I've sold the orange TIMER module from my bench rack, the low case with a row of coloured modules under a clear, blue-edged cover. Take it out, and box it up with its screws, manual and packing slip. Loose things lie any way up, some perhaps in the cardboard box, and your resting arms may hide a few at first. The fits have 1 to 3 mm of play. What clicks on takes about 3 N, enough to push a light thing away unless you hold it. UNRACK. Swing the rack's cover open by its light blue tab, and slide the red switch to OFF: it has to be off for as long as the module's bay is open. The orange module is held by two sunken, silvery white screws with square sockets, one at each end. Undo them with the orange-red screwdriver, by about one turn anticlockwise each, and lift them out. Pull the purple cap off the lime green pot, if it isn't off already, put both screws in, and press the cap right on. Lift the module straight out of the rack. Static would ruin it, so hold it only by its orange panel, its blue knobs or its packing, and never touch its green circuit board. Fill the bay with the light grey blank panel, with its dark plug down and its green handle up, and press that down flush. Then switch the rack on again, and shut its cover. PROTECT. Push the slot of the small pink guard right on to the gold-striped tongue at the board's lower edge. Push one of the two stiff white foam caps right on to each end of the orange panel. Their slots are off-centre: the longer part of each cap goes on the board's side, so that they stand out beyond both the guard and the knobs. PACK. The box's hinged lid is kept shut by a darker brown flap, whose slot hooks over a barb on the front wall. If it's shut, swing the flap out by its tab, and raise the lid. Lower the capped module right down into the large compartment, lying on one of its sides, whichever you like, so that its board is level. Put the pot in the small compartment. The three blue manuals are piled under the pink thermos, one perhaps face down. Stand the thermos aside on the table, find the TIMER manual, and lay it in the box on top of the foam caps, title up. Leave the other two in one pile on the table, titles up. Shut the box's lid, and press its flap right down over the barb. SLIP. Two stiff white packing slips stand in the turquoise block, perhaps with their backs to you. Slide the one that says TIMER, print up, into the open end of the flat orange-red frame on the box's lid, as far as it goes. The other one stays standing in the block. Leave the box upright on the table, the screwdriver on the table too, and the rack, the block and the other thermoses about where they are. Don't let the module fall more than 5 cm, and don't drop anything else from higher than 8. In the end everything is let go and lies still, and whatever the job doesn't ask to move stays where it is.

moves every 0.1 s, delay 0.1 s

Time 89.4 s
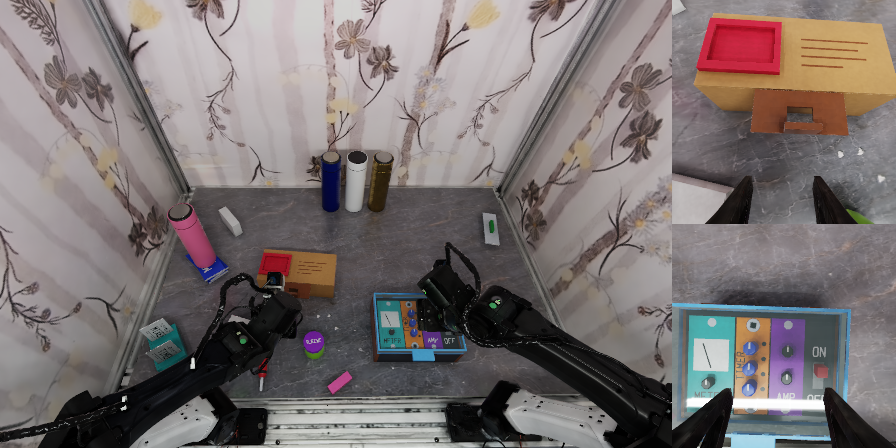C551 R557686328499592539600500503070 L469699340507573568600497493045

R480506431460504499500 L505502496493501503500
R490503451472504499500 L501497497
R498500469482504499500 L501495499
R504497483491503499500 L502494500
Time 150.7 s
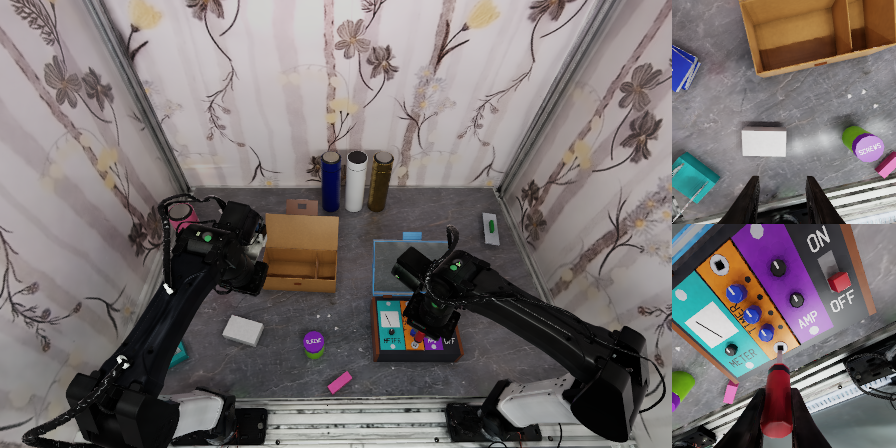C551 R549685320501600499584499446020 L454671341507597524597500475035

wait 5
R499500501
R499501501
R499503502
R499504502
R499506502
R499507501
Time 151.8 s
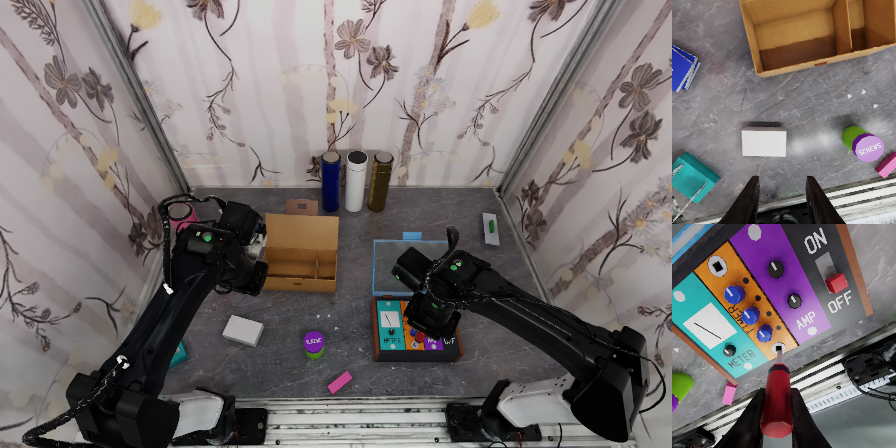C551 R550685320501600499584499446020 L454671341507597524597500475035

R499510501
R498511502
R498509502
R499510501
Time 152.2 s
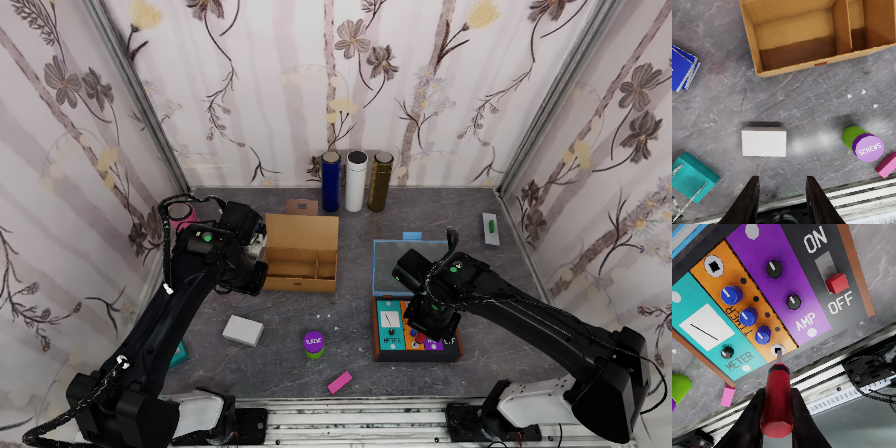C551 R550686319501600499584499446020 L454671341507597524597500475035

R500500500500500500490
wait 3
R498498502
R498495502
R497489503
R497483503
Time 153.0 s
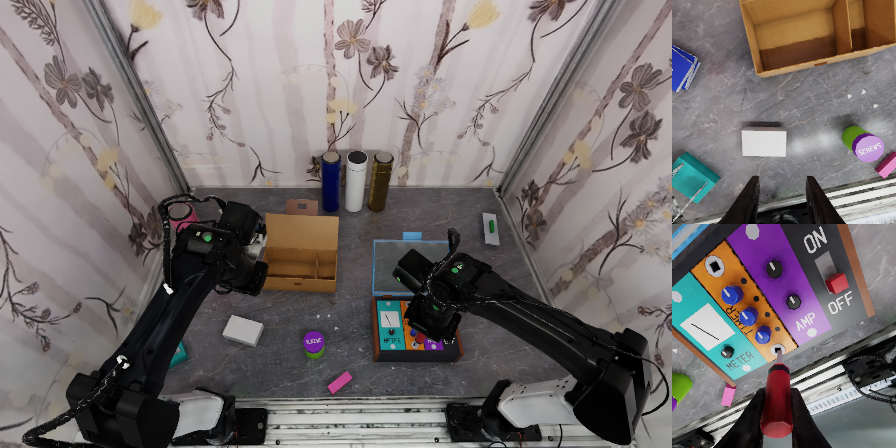C551 R550686319501600500584499446020 L454671341507597524597500475035

R497484503
R499489501
R500496500498499497490
R500500500498499497490
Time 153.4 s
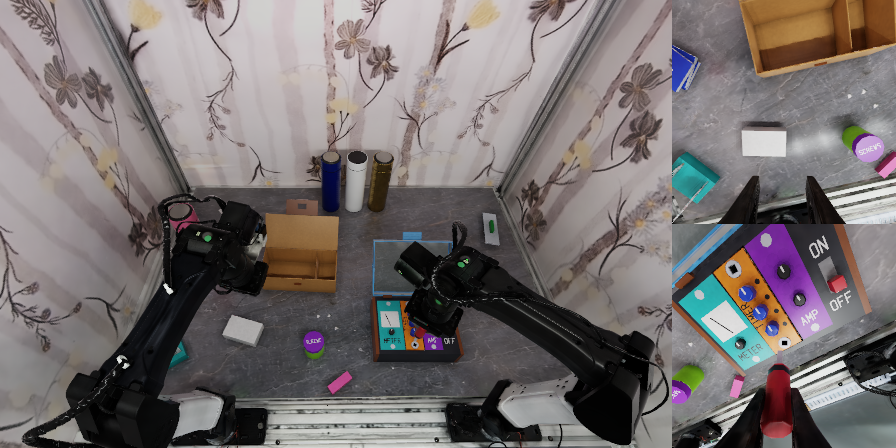C551 R549681320499600502584502446020 L454671341507597524597500475035

hold
hold
hold
R499501501
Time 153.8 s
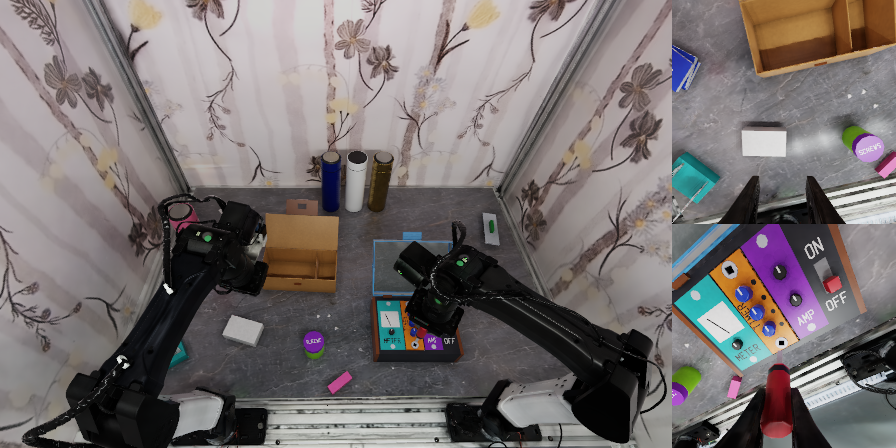C551 R550681320501600501584500446020 L454671341507597524597500475035

R499501501
hold
hold
hold
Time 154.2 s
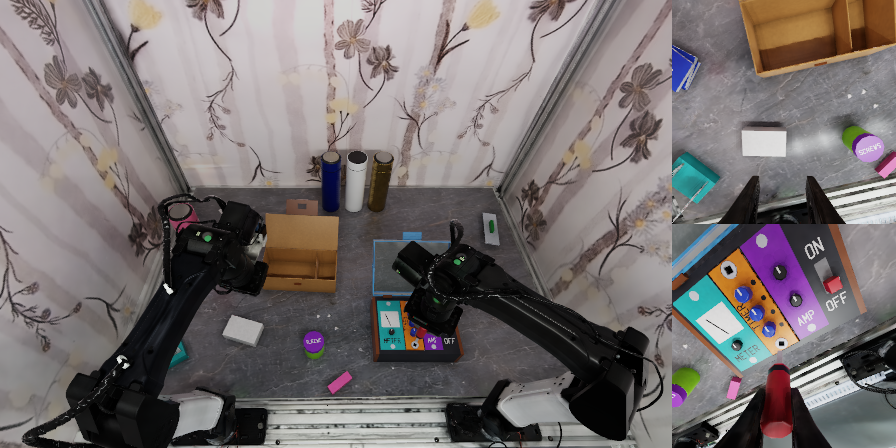C551 R549681320501600500584499446020 L454671341507597524597500475035

hold
R500502500
R500504500
R500508500
R500511500
R500514500499499501490
R500514499
R499513499
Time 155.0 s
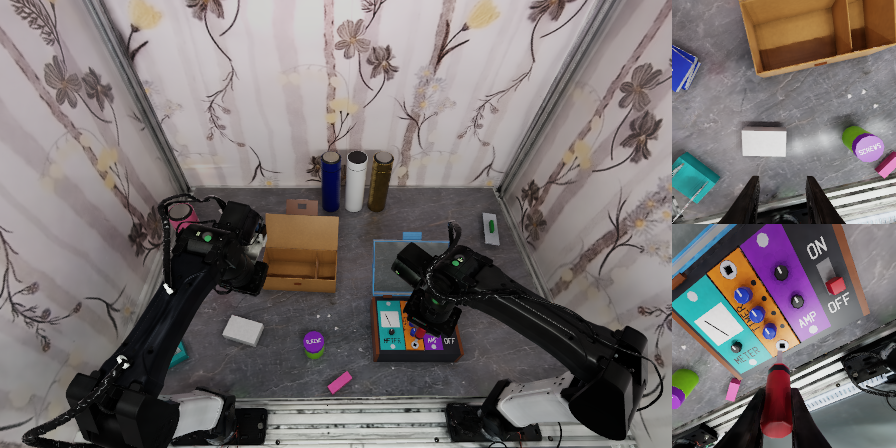C551 R549683321501600500585499447020 L454671341507597524597500475035

R499512499
R499509499
R499507498
R499505498
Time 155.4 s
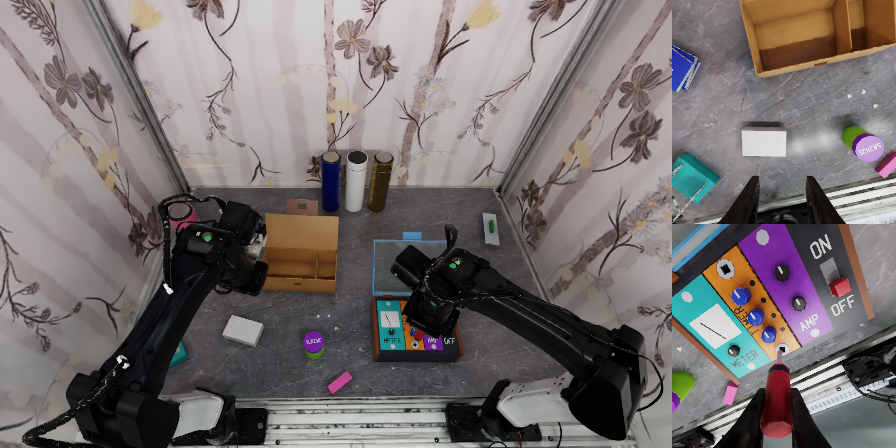C551 R549685321501600500585499448020 L454671341507597524597500475035

R500505498
R500505498
R500505497
R500504498
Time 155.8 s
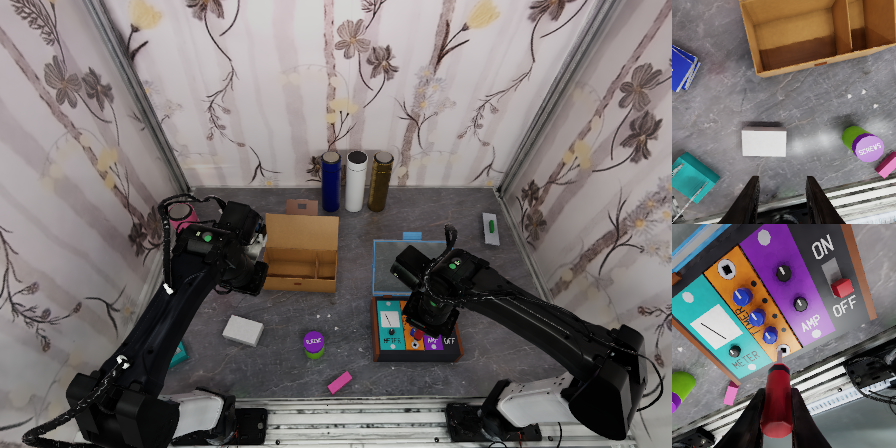C551 R549685321501600500585499448020 L454671341507597524597500475035

R500502498
hold
hold
hold
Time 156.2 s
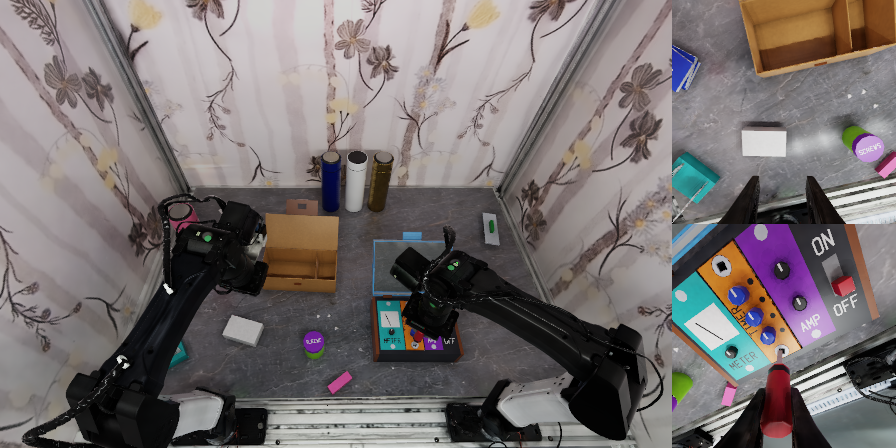C551 R549686320501600499585499448020 L454671341507597524597500475035

hold
hold
hold
hold
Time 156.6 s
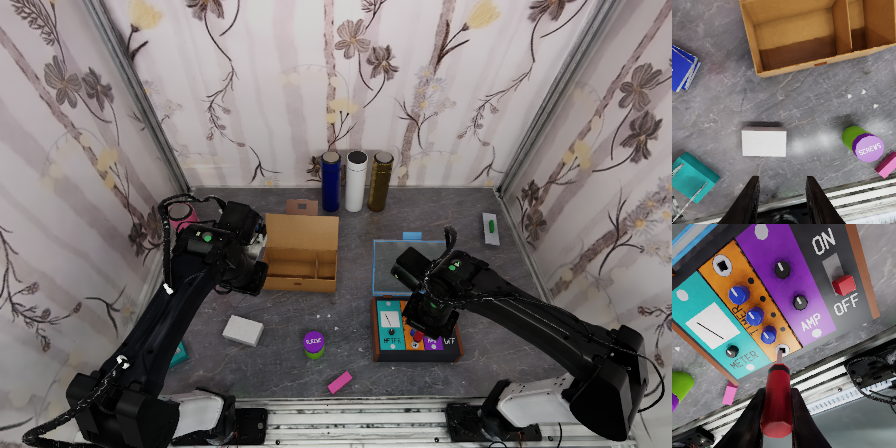C551 R549686320500600500585500448020 L454671341507597524597500475035

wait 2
R501501500
R501502499
R501503499
R500503500
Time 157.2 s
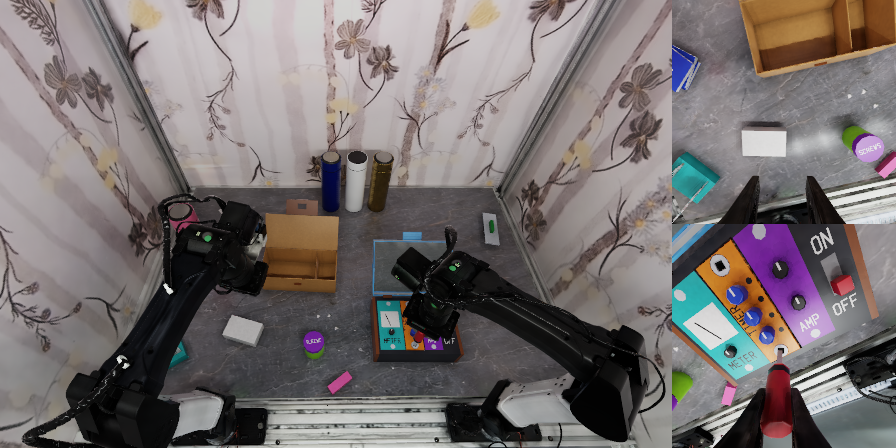C551 R549687320501600499585499448020 L454671341507597524597500475035

R499505501
R499507501
R499506501
R499504501
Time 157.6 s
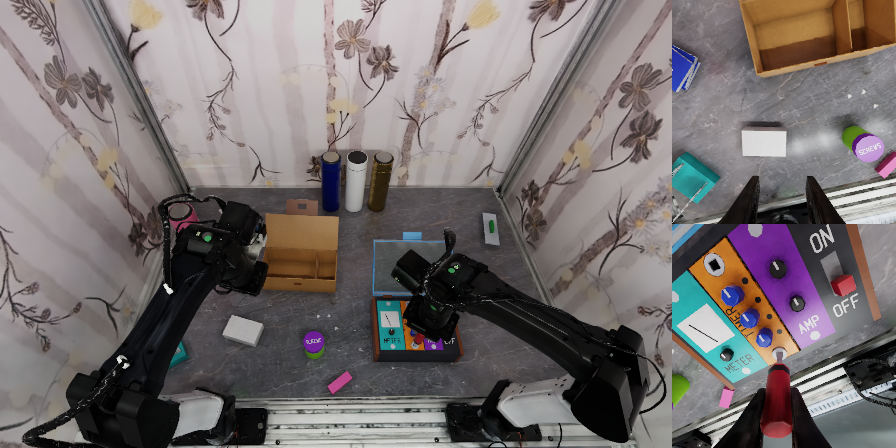C551 R550688320500600499585499448020 L454671341507597524597500475035

R499505501
R499505500
R499505500
R500500500500500500490
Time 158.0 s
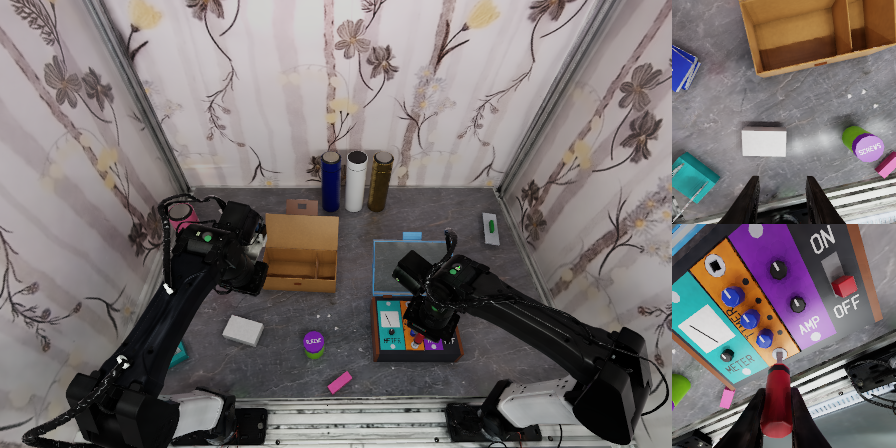C551 R550688320500600500585500448020 L454671341507597524597500475035

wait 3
R499500501500492500490
R499500501500484500490
R500500501500469499490
R500499501500457499490
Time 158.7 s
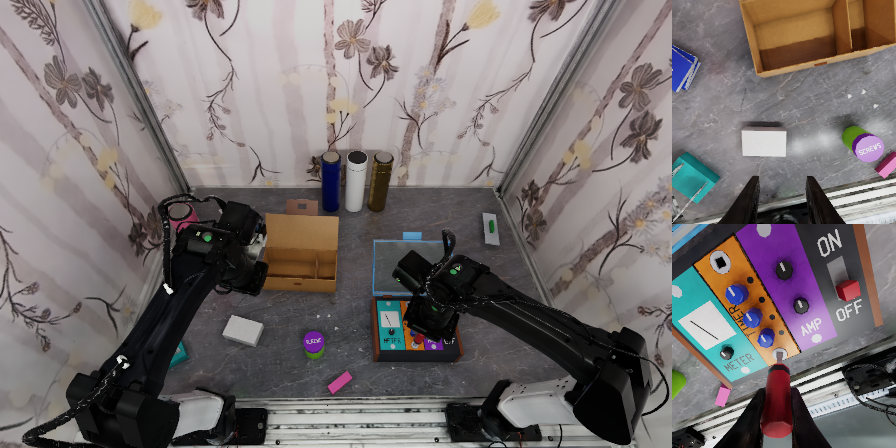C551 R550688320500600500589500455020 L454671341507597524597500475035

R500499501500448499490
R500499502500443499490
R500499502500440499490
R500499503500439498490
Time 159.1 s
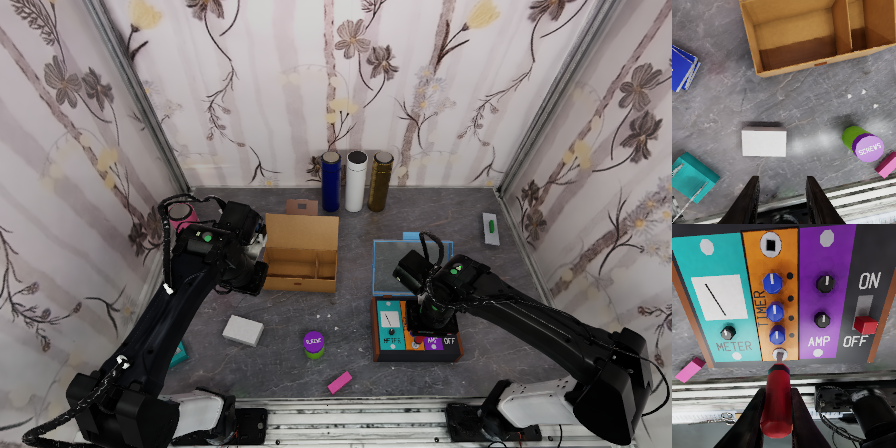C551 R549688320498600500600502508020 L454671341507597524597500475035

R501499503500448498490
R501499503500457498490
R501499503500472497490
R502499503500483497490
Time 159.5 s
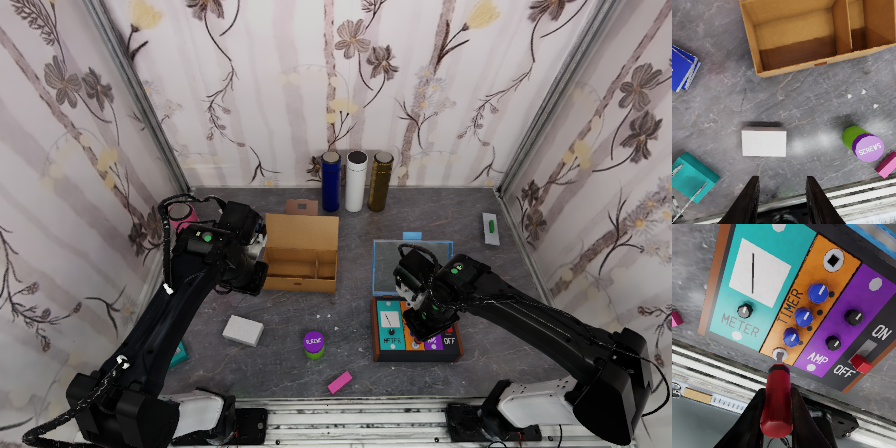C551 R549688319497600500588502548020 L454671341507597524597500475035

R502495503500498497490
R502492503500509497490
R502484503500511497490
R502479502500509498490
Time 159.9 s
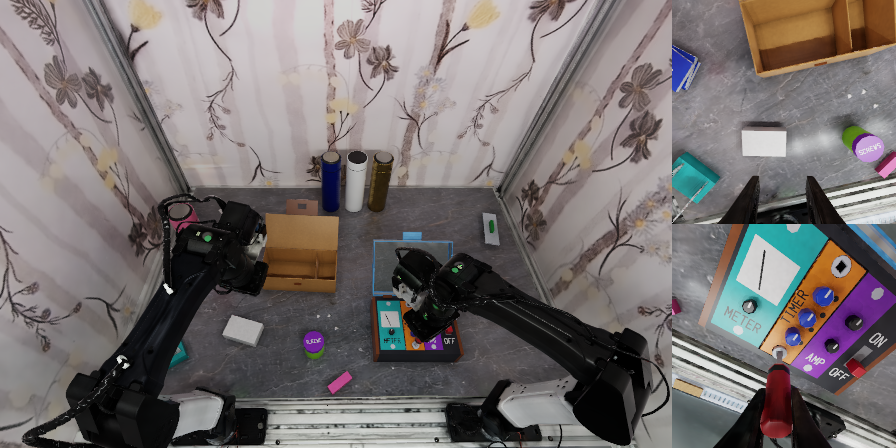C551 R549687319498600500585502552020 L454671341507597524597500475035

R501481502500506498490
R501485501499504498490
R502492501499503498490
R501495501499502498490
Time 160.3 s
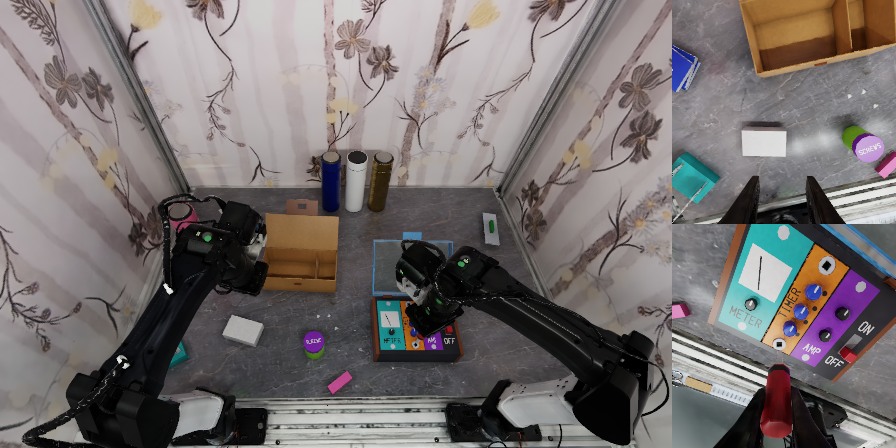C551 R549681319498600500587502548020 L454671341507597524597500475035

R500498502
R499498503
R498498503
R498498504
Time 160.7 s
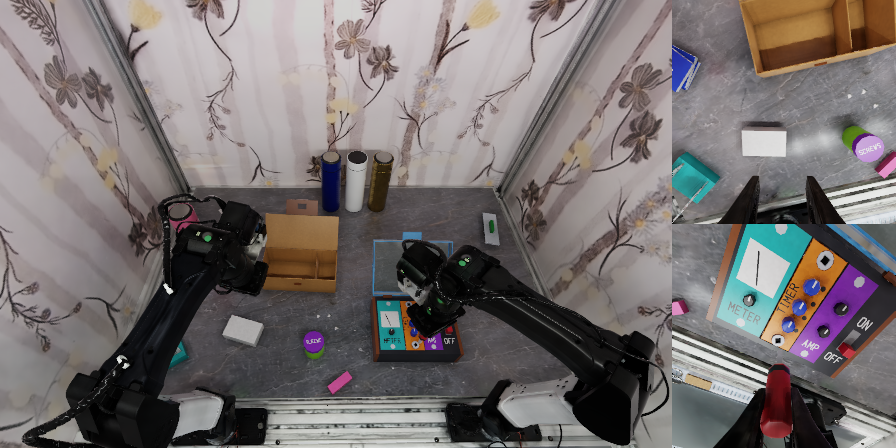C551 R550681319499600499588501548020 L454671341507597524597500475035

R498498503
R499499502
hold
hold
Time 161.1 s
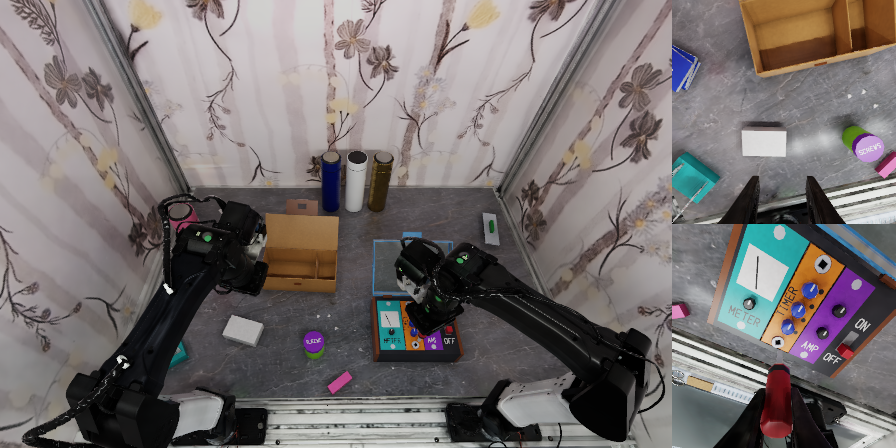C551 R550681320500600500588501547020 L454671341507597524597500475035

hold
hold
R500490518500510500490
R501480536500520500490
R502479557500531500490
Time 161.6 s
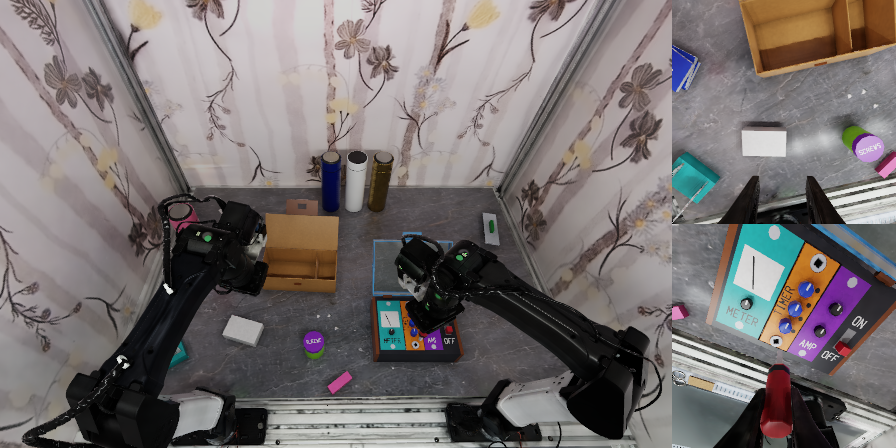C551 R550679322500600499591500542020 L454671341507597524597500475035

R503485565500537500490
R505503552498533499490
R504517538498527499490
R503522516498516499490
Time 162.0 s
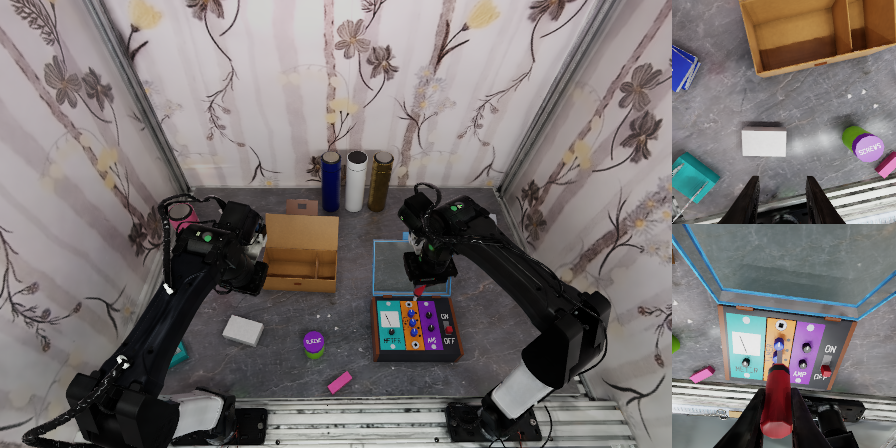C551 R550675344500600500600500508020 L454671341507597524597500475035

R500519508500509500490
R500513503501504500490
R500509501
R500506501
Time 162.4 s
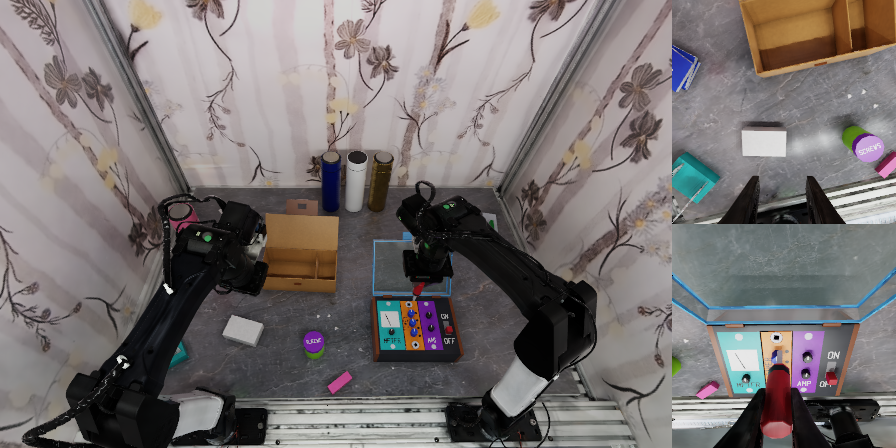C551 R550680346501600499600499498020 L454671341507597524597500475035

R501505500
R501505499
R501505498
R501504499
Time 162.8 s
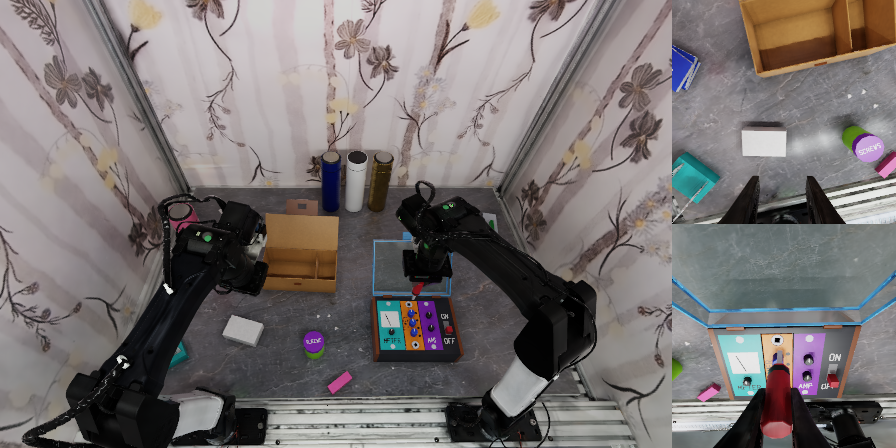C551 R550680347501600499600499498020 L454671341507597524597500475035

hold
hold
hold
hold
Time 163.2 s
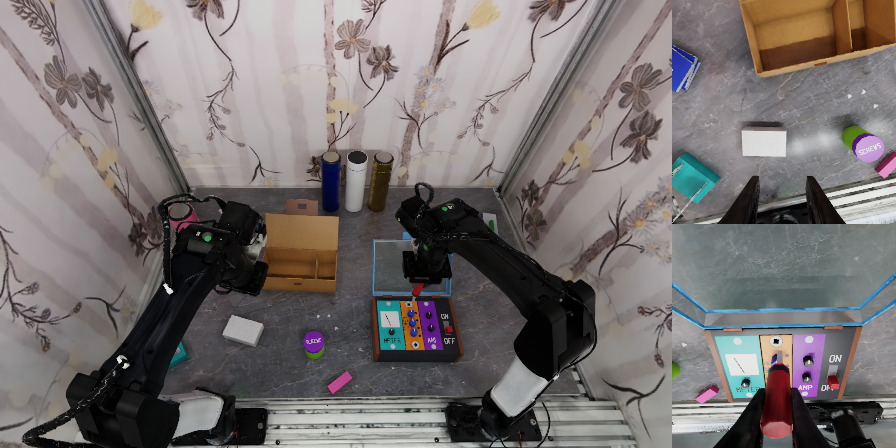C551 R550681347501600499600499498020 L454671341507597524597500475035

hold
R498503500500501500490
R496506500500503500490
R494509501500504500490
R495507502500503500490
R495508502
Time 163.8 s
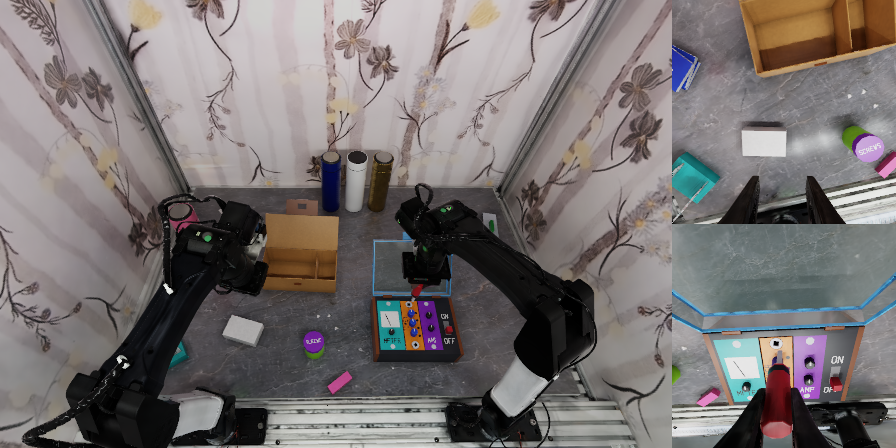C551 R550683347501600499600499495020 L454671341507597524597500475035

R496510501
R497512500
R498509500
R497507501
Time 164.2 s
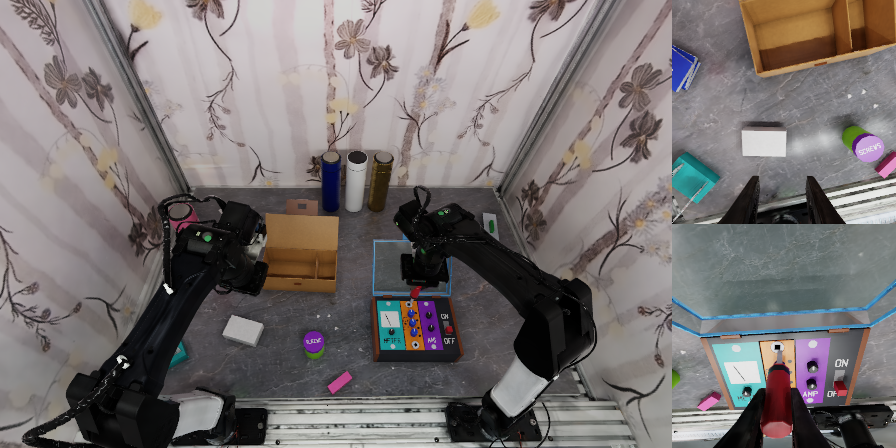C551 R550685347501600499600499493020 L454671341507597524597500475035

R497506501
R497506501
R498504500
R498503500
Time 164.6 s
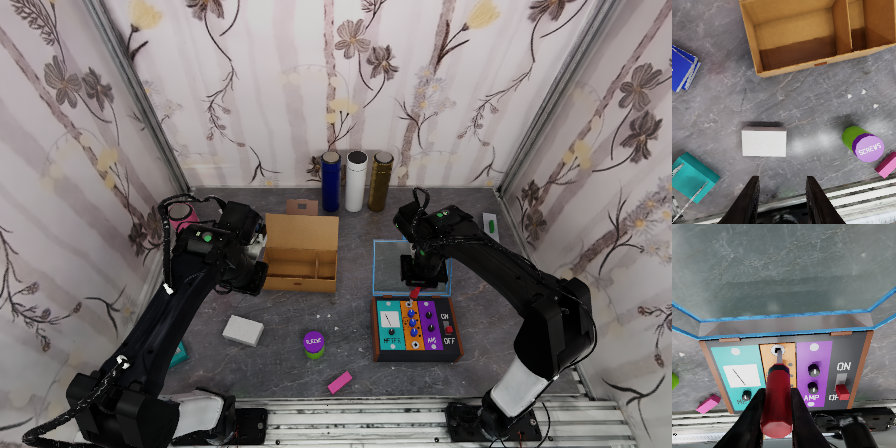C551 R550686347501600500600499493020 L454671341507597524597500475035

R498503500
R498503500
R498503500
R499503500
R499503500
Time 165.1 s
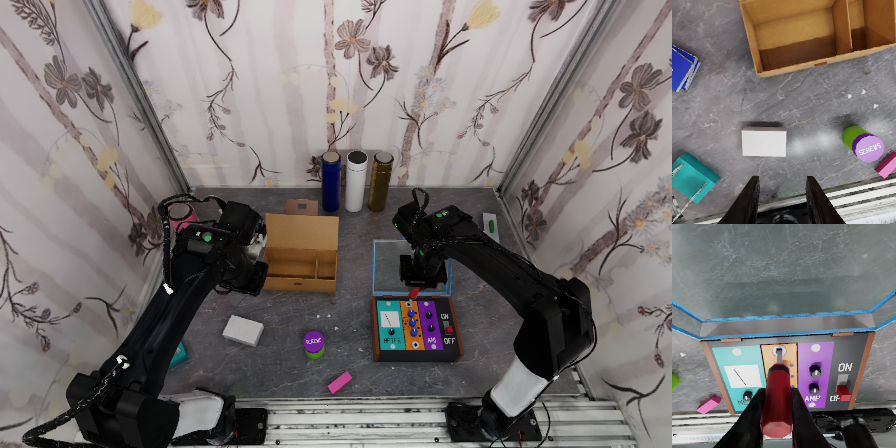C551 R549686347501600500600499494020 L454671341507597524597500475035

R500502500
hold
hold
hold
